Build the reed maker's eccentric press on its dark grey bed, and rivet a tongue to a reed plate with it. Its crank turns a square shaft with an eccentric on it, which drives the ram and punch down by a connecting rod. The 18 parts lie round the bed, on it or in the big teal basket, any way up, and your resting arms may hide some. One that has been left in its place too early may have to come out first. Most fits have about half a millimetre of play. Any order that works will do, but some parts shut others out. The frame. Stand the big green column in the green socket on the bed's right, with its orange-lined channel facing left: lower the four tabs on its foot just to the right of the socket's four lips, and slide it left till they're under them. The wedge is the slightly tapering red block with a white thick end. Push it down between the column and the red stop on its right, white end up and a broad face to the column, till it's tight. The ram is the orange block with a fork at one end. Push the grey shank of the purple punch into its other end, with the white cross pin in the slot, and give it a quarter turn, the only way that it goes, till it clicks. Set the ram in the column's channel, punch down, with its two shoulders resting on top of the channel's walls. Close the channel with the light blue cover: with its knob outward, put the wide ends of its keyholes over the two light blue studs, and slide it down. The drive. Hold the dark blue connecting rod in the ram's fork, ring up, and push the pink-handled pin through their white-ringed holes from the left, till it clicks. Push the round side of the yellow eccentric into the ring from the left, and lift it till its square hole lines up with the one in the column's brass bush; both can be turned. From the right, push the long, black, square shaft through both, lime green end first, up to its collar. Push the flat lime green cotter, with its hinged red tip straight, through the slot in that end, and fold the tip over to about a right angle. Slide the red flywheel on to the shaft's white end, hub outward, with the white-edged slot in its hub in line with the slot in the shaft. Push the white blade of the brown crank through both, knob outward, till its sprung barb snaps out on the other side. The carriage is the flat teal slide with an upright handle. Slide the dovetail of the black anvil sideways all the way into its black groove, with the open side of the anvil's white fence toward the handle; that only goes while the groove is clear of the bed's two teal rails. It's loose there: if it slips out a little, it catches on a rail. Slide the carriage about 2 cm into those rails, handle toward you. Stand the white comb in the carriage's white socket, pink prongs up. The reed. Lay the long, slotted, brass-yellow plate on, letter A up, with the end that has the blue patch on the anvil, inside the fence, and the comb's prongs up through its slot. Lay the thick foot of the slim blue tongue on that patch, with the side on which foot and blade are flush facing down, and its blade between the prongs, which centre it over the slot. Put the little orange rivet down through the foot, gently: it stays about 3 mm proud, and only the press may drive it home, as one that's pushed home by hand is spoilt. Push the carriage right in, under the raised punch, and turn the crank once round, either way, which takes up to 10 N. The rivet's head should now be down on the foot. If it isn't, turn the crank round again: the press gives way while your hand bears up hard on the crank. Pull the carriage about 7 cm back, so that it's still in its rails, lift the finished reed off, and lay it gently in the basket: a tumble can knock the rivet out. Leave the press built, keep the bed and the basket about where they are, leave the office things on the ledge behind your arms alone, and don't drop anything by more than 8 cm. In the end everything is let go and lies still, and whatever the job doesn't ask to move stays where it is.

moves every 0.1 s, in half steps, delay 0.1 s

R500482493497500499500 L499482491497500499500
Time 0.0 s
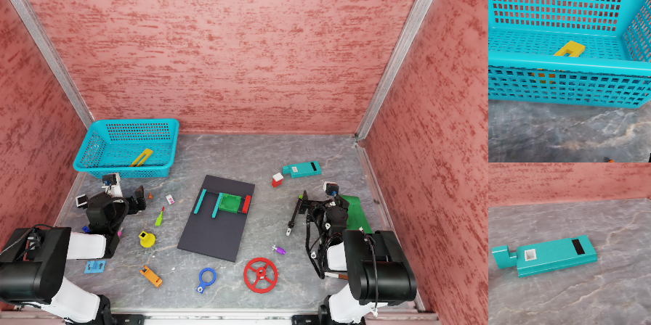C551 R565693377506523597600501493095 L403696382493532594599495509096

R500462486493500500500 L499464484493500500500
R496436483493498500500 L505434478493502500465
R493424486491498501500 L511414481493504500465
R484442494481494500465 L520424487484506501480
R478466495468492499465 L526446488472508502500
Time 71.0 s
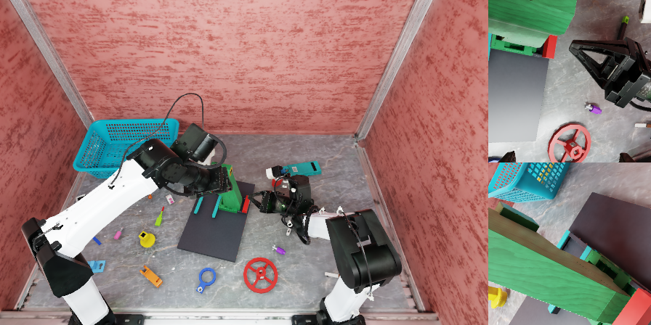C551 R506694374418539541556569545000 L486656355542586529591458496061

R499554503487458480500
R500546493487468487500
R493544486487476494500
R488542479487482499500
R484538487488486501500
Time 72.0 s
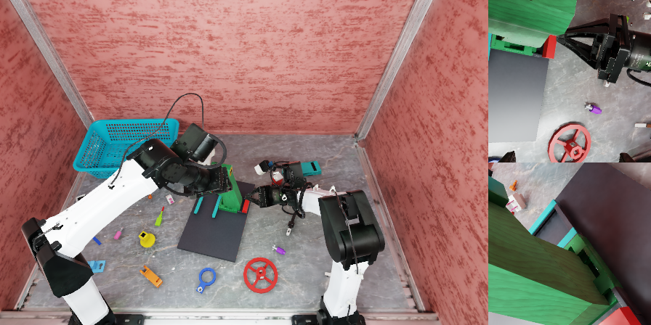C551 R503701377416550523554564555000 L486656355542586529591458496061

R487522492491494504500
R492520491491496504500
R493518493491496504500
R493518493491496504500
R493518493491496504500
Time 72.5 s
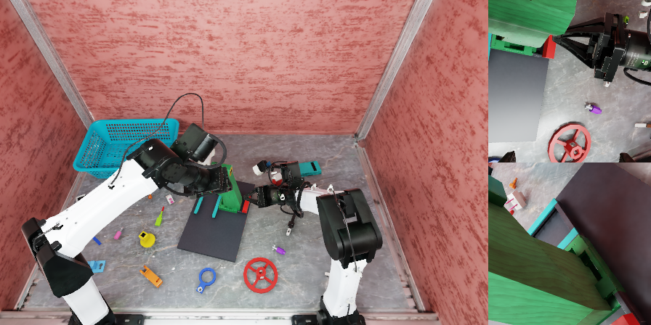C551 R502702377416550522553564555000 L486656355542586529591458496061

R494516492492496503500
R496508493495498503500
R497500495
R496498498
hold
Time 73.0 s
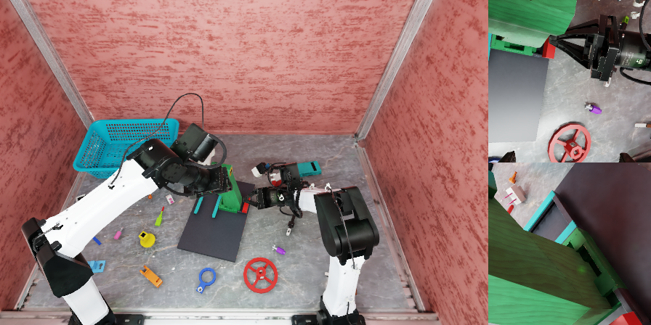C551 R502704376415550519552567553000 L486656355542586529591458496061

hold
hold
hold
hold
hold
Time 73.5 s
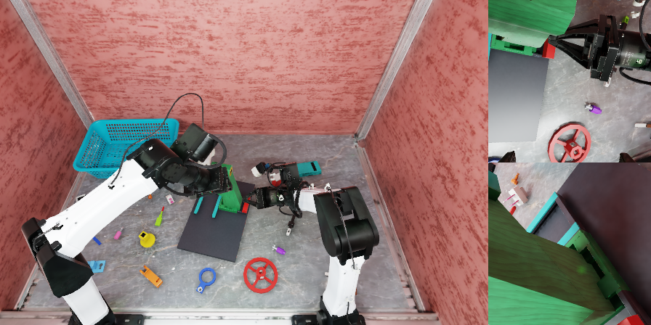C551 R501703376415549519551567554000 L486656355542586529591458496061

R502504499
R503504498
R497506499
R494506502
R489510502
R488512503
R488512503498500497500
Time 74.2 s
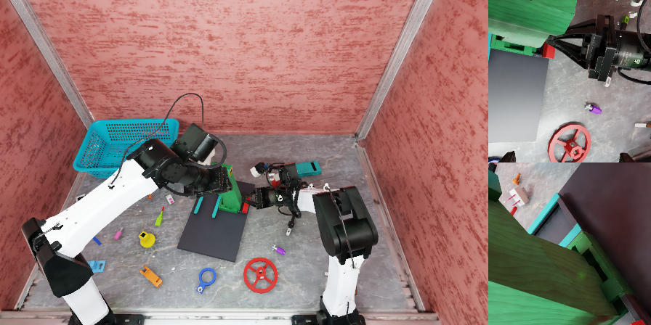C551 R500704376415549519550568554000 L486656355542586529591458496061

R489512505
R489510505
R487508506501500497500
R484508505
R484508505
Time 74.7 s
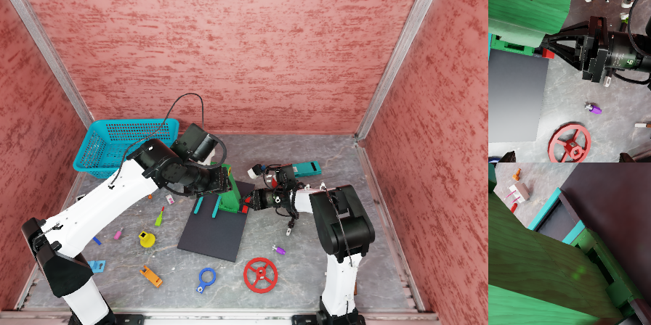C551 R498705375415549517550568553000 L486656355542586529591458496061

R484506508
R485504510
R488502510
R486502512
R486502512
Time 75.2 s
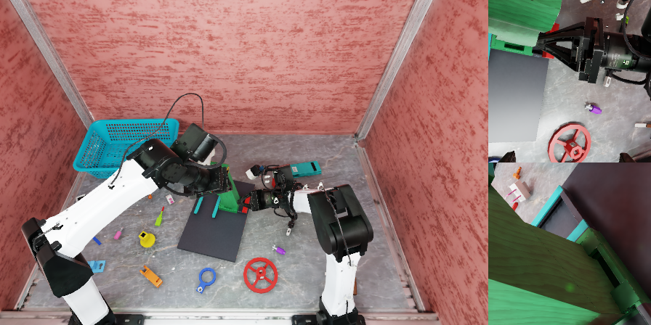C551 R497706375414549516550569553000 L486656355542586529591458496061

R486502512
R486502512
R486502512
R486502512
R486502512
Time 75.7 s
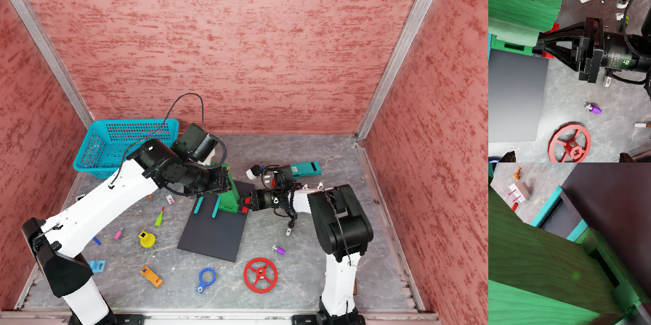C551 R497706375414549516550569552000 L486656355542586529591458496061

R486502512
R486502512504500495500
R486502512504500495500
R486502512505500497500
R486502512505500497500
R486502512507500496500
R486502512507500496500
R503496505503500498500 L472510509502496503495
R518492498500500500500 L443518516503492505495
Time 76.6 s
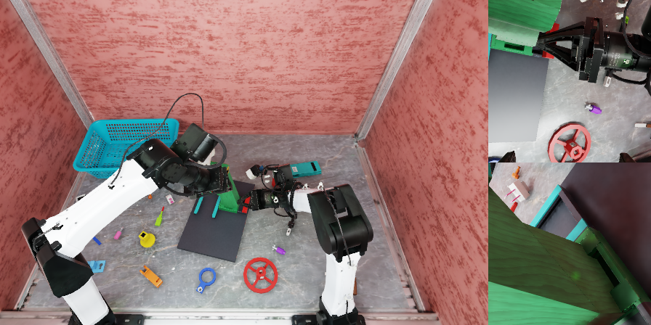C551 R497706375415550516550570551000 L486656355542586529591458496059

R518492495 L447518514503494505500
R519490497 L433512515506492506500
R516488495 L431508515508494504500
R516486495 L415518513508492509500
R517484496 L432512514509492506500
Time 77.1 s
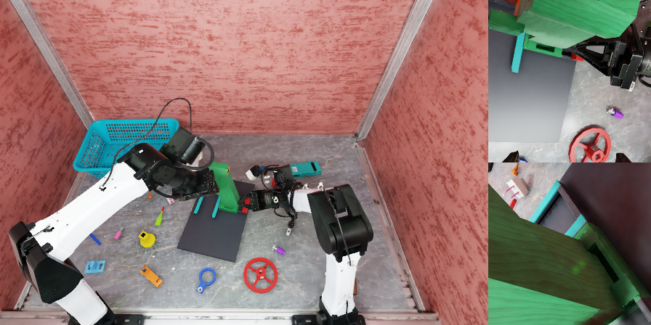C551 R497706374415550515550570551000 L473662357536589530593462501057

R518482498 L433514515509494506500
R519480497 L431518515510494508500
R521480498 L413526517507492510500
R518478498 L431518515507492507500
R519478497 L432516514508494509500
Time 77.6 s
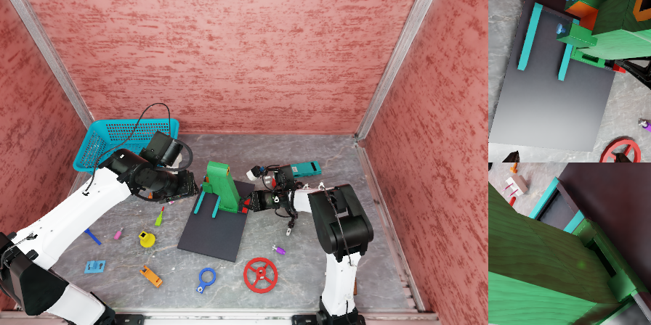C551 R498706374415550514550570551000 L459667359529590533594467507057

R521478498 L429520513508494509500
R522476497 L415528516508492512500
R521476498 L429520513507492510500
R521476498 L432518514509494511500
R522474497 L428520514509494511500
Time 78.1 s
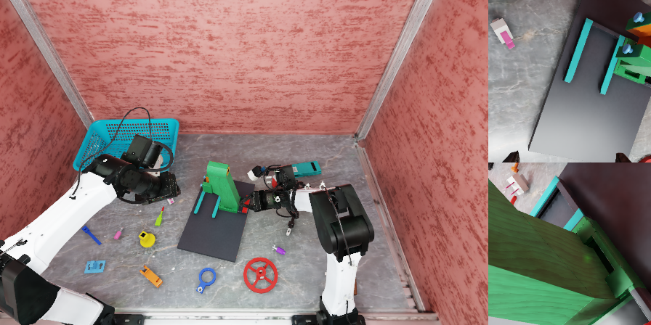C551 R499706374415550514549570551000 L446671361523590536595471511057

R522474497 L412528515508492512500
R521474498 L427520512507494510500
R521474498 L431520512507494510500
R521472498 L429522513508496512500
R522472497 L415528513508492512500
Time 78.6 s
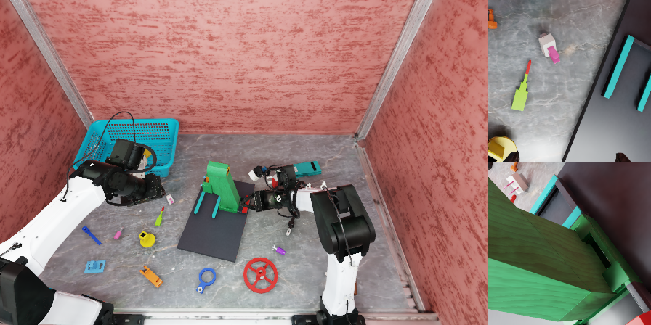C551 R500706374415550514550570551000 L432677363516591539595475517057

R521472498 L430522510507494510500
R522472500504502499500 L431520512508494512500
R522472500506502498500 L428520514508494512500
R526472502508502497500 L413526514506492513500
R524470503508502497500 L427522510506494513500
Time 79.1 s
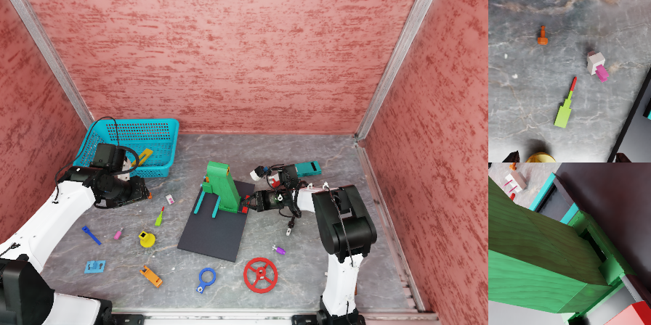C551 R501706374415551514550570551000 L417682365509591541595480523057

R534468511513506494540 L430522510506496513500
R541464518517508489540 L428526511506496513500
R551462526522510483538 L413530514506492513500
R553484525516514480513 L430526510505494511500
R554476527517512479507 L431530512503494512500
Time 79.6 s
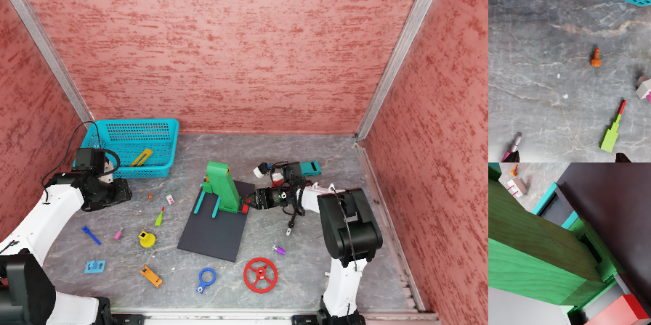C551 R505703375418554519554565553051 L403686367501590544595485529057

R553464532523512477500 L428536514502494513500
R559454538528512474500 L413544514501492512500
R551456533526512478500 L427540510499494510500
R554458531526512478500 L428536511501494512500
R556462530525512476500 L427534512502494513500
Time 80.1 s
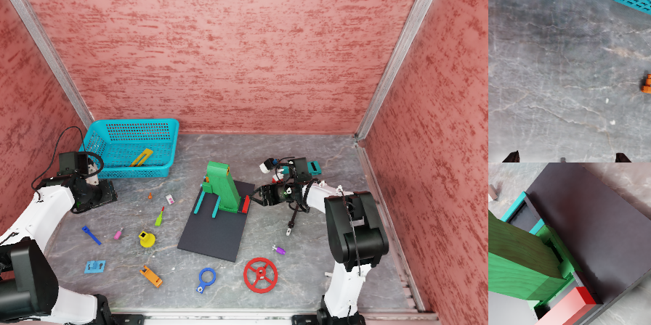C551 R512701380425560529564552557052 L390691369494589545594489534057

R564458535527514472500 L415540513502492513500
R556458530523512477500 L428538507501492512500
R556456530524512475500 L429538509501494512500
R561458531526512473500 L425536509501494512500
R569456531526514471500 L411542511501490512500
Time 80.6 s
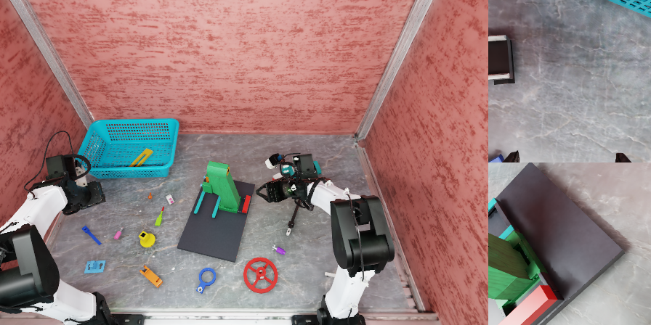C551 R519699384435566539572537558052 L376696371487588546592494539057

R559458528522512476500 L428534507499492510500
R566460531525514472500 L435528507502494511500
R569464531526514471500 L442522510502494511500
R573468531528516470500 L441522508502494511500
R561466524522512476500 L454522504500494507500
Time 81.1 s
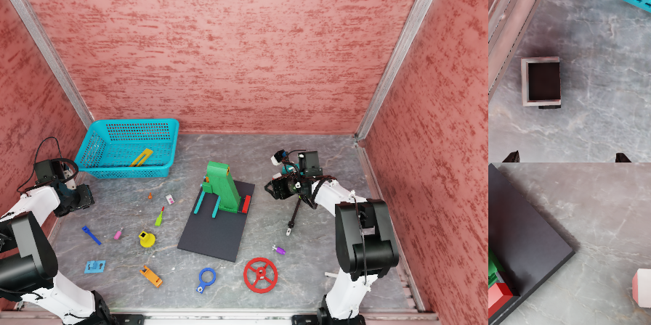C551 R527697388448570549580520557052 L364702372481588544590497544057

R554474520520510480500 L470510505502498506500
R549484513517510482500 L482502505502498506500
R547488512516510485500 L486502504
R544490509514510486500 L488502503
R543490507513508487500 L488504503
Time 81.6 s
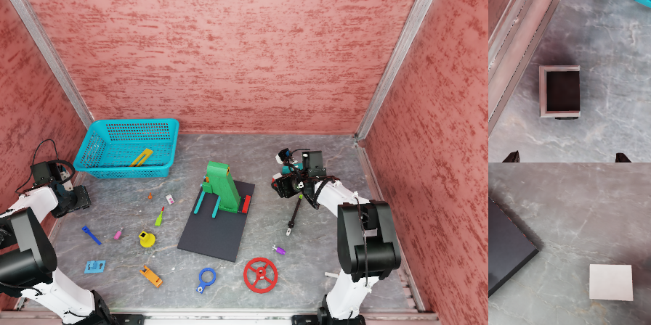C551 R532698391456571554583510555052 L362703372479587544589499545056

R542490508513508487500 L489504502
R542492508511508488500 L491502501
R539494505511508488500 L494498502
R534492504509508489500 L496496501
R530492502507508493500 L498498501
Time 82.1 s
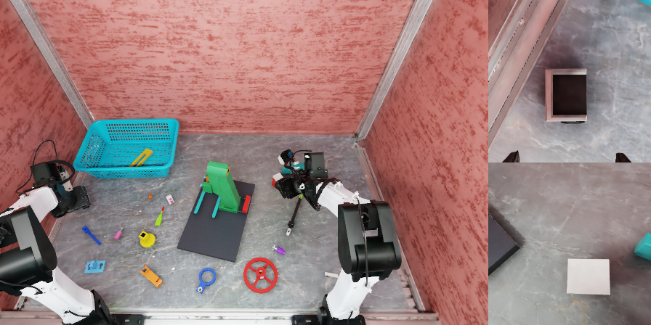C551 R535699392460571557584504554052 L361704372478587544589500545056

R527488501507506493500
R524486501507506496500
R524488501507506496500
R524488501507506496500
R522486500505504497500
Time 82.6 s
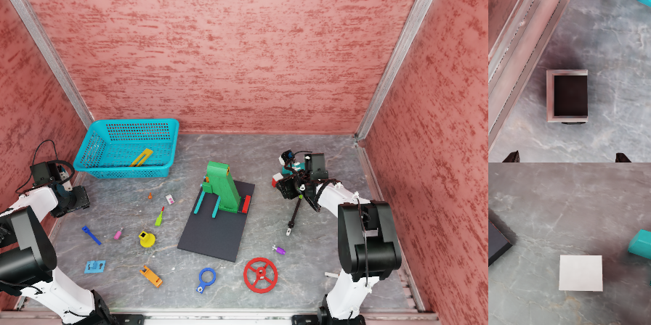C551 R537700392462572558585502553052 L360704372478587544589500545056

R513482501505502497500
R504486502
R500494500
hold
hold
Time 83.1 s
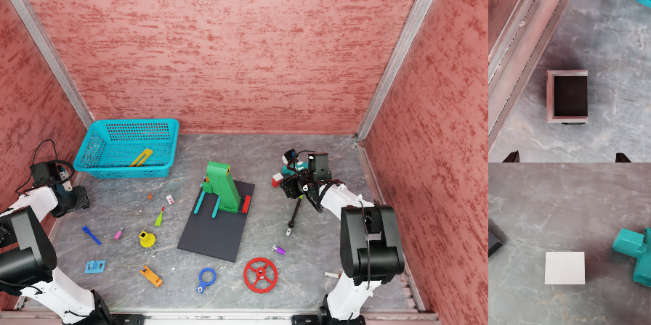C551 R539698392464571561586499552052 L360704372478587544589500545056

hold
R487516513
R479526523501500502500
R478530529
R478534532
R478530532
R479524533
R482520534
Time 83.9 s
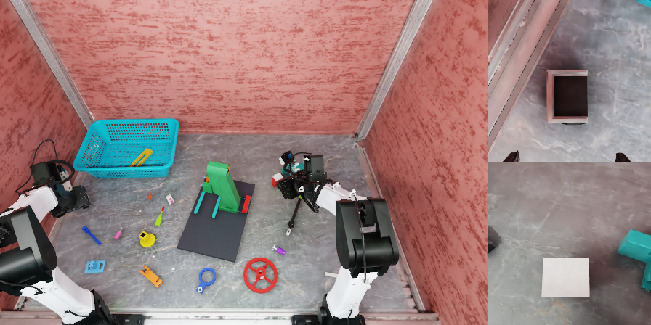C551 R537703395464571561586499552052 L360704372478587544589500545056

R482518531
R484516530
R483516528
R483516525
R484516523
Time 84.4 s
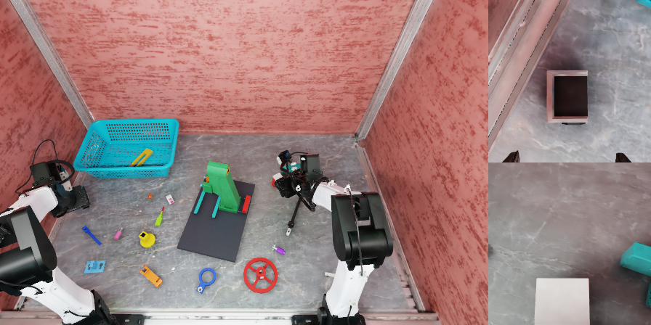C551 R535705398464570561586499552052 L360704372478587544589500545056

R486516519
R488512518499500503484
R489510517499500503484
R488510515499500503491
R489510512
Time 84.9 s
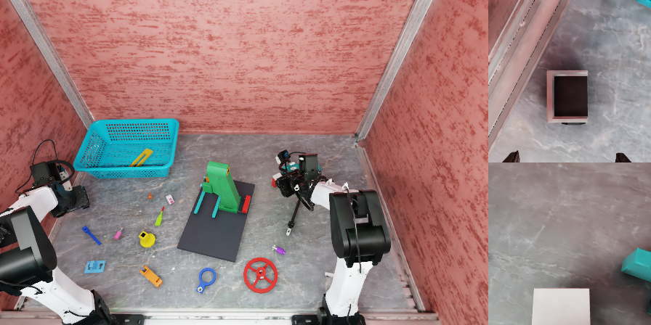C551 R535706399464570562586498552037 L360704372478587544589500545056

R489512512
R489510509
R494504506500500500464
R497498502500500500464
R499498503500500500472
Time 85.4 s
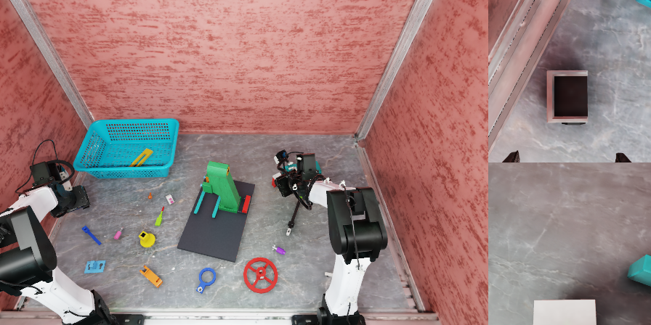C551 R534707400464570561586499552029 L360704372477587544589500545056

R501498502500500500472
R500500500500500500472
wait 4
R506482491
R511462483497500499490
R492426474496488498490
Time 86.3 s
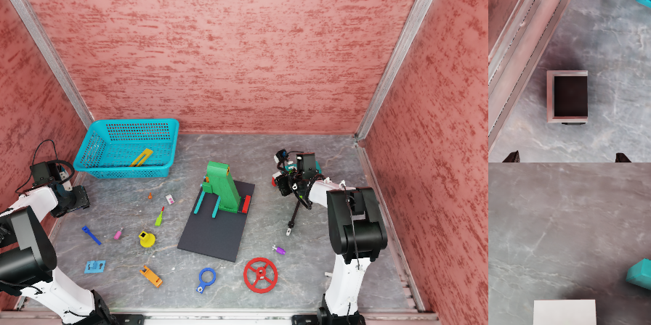C551 R534708400464571560586500552029 L360704372477587544589500545056

R474386467499478498490
R450376461503464498490
R431392450503452498490
R421436435496444498490
R422470429491442497490
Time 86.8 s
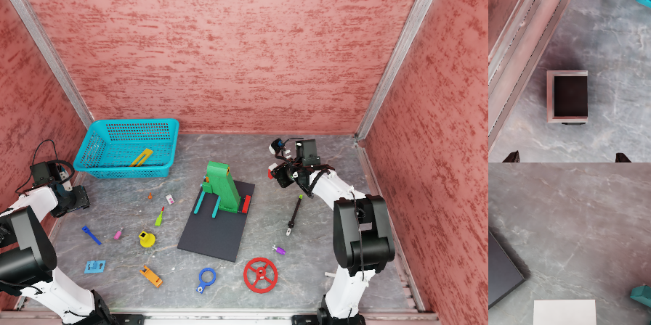C551 R525690397455571555575497566029 L360704372477587544589500545056

R427484426492442498490
R427486426494442499490
R427490426497442502490
R428492428498442504490
R449494445498456504490
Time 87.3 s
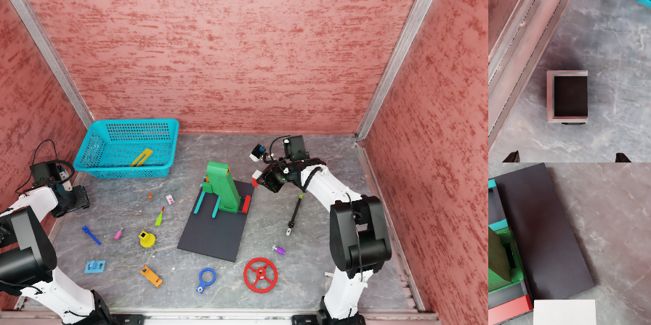C551 R512688386442573536550498586029 L360704372477587544589500545056

R455496450498460504490
R460502454498464504490
R460504454496466505490
R467504457496470505490
R477508465494478506490
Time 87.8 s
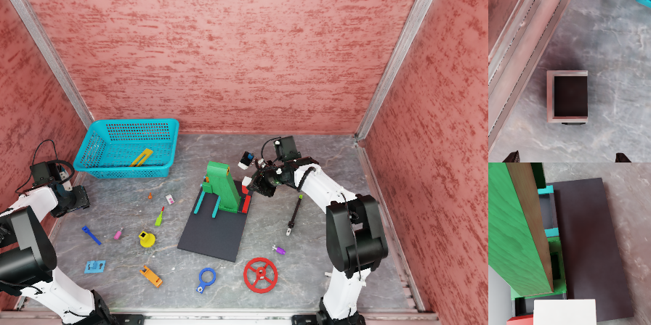C551 R505688381435572525533497594029 L360704372477587544589500545056

R484512472494482506490
R488516474494486506490
R487520473493486504490
R487522473493488504490
R487528470493488504490
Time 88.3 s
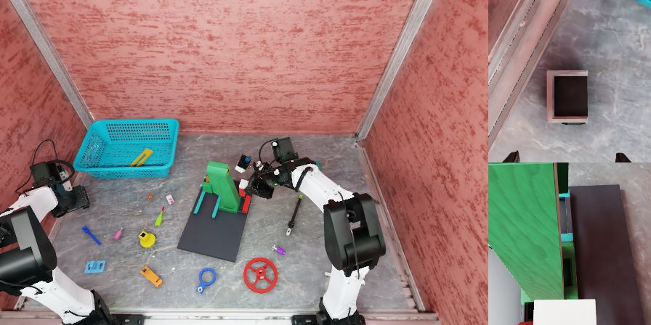C551 R503689380433571522528496596029 L360704372477587544589500545056

R490528471491488504490
R493526471491490504490
R495518474491492504490
R495514474493492504490
R495512474493492504490
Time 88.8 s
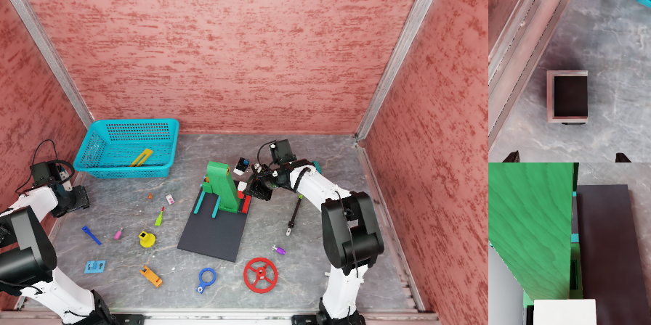C551 R502691379433571521526496596029 L360704372477587544589500545056

R497514473492492503490
R497510478492494503490
R499506484494496502490
R499504488
R502504492
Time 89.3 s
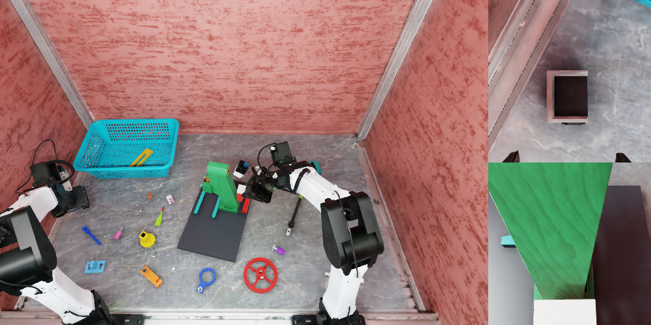C551 R501692376431570517523499597029 L360704372477587544589500545056

R502502496
hold
hold
hold
hold
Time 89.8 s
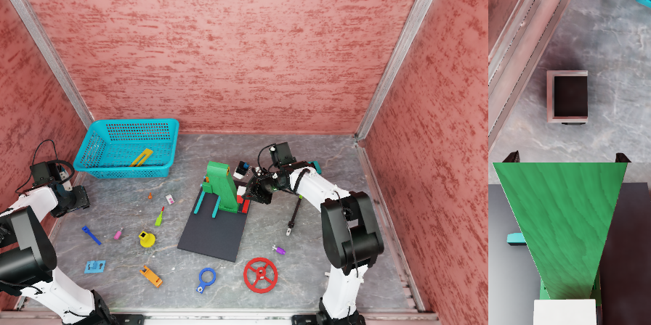C551 R501693376431571516523500597029 L360704372477587544589500545056

hold
R505504504
R508508504
R508508504501502502490
R509512503
R509512506
R506508508
R505504511
R505504511
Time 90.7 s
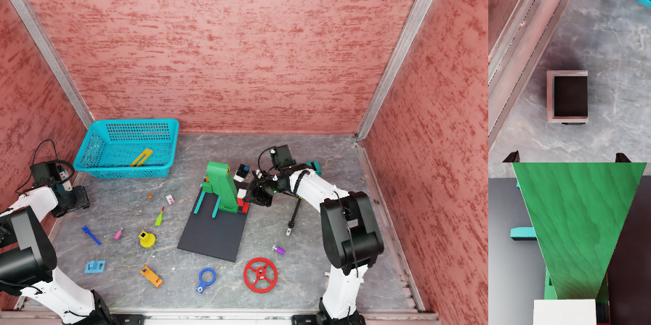C551 R502695374431571515522501598029 L360704372477587544589500545056

R505506511
R505504511
R505504511
R505502511
R505502511
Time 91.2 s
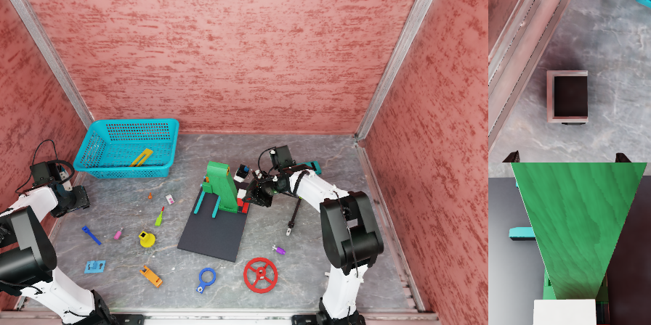C551 R502695375431571515522501598029 L360704372477587544589500545056

R504502509
R503500505
hold
hold
hold
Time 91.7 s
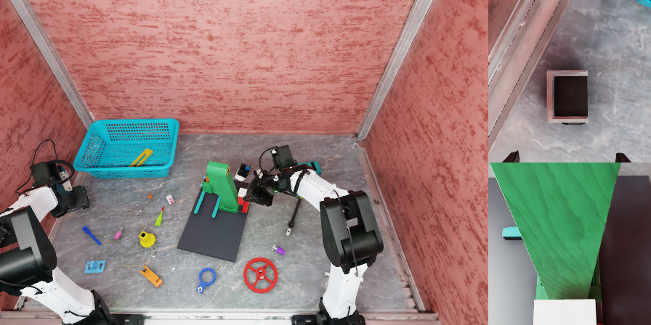C551 R502695376430570516523500597029 L360704372477587544589500545056

hold
R500500500
hold
R501502502
R501504502
R501506502
R498508501
R498510501
R500510500
R499510498
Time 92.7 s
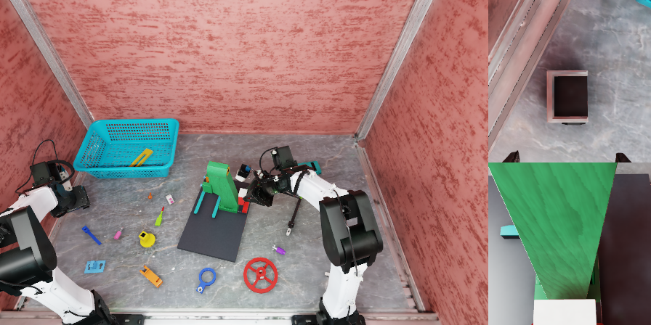C551 R503696376430570516523500597029 L360704372477587544589500545056

R500508500
R498508501
R498508501
R498508501
R498506501
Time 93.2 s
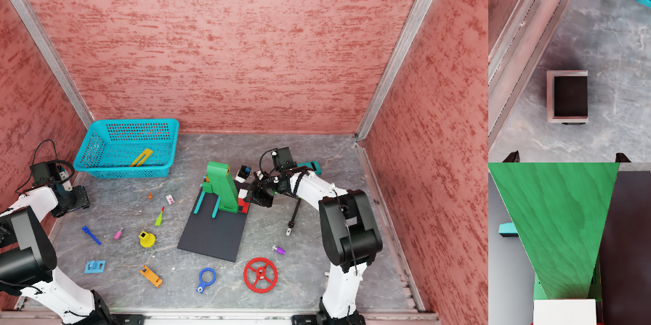C551 R503698376430570516523500597029 L360704372477587544589500545056

R498504501
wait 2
R498506501500500500507
R498508501
R496512501
R494514499
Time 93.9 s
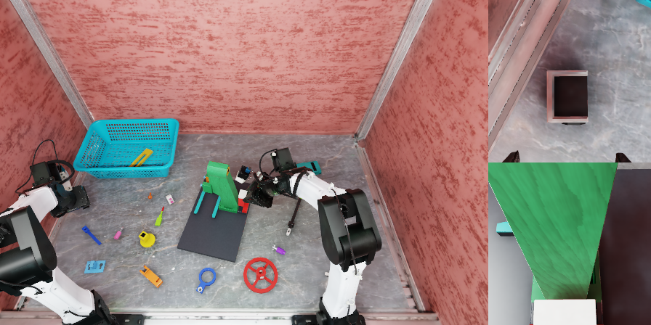C551 R503699376430570516523500597030 L360704372477587544589500545056

R493516497
R494518499
R494520499
R497522499
R498524497498502497500
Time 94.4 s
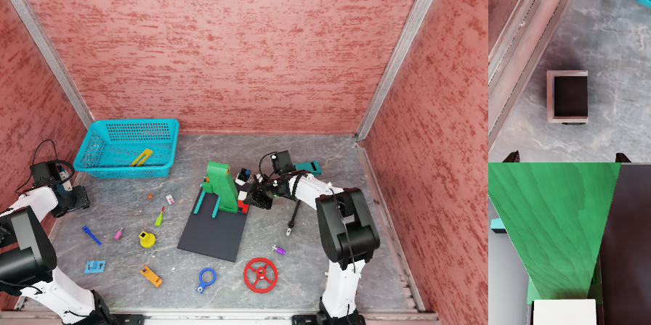C551 R502702376430569517523499597030 L360704372477587544589500545056

R499524496495502496500
R501526494494502494500
R502530492493502493500
R507528496494502494500
R509530499495504496500
R511530495497504495500
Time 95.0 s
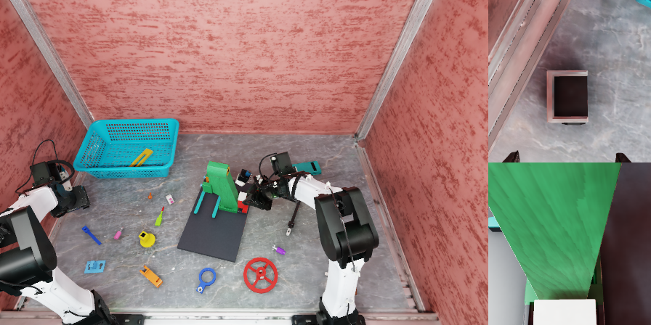C551 R502703376429569517523499597030 L360704372477587544589500545056

R511532491500504493500
R506530487498502487500
R503528483495502482500
R500528486490502481500
R496526486485502481500
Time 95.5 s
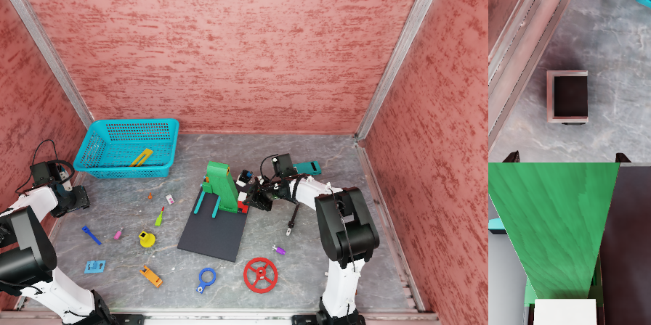C551 R502703376428567518523498597030 L360704372477587544589500545056

R500524493486502486500
R505518504487504492500
R505518504491504494500
R508518502494504494500
R511520502499504496500
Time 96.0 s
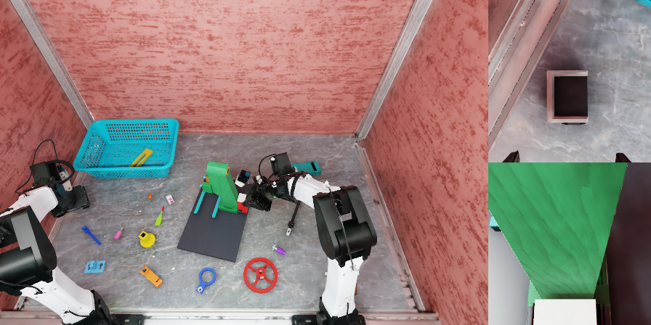C551 R502704376429569515522502597030 L360704372477587544589500545056

R508518497500504493500
R502518492499502491500
R503518493501502490500
R507518496499502488500
R507518496499502488500
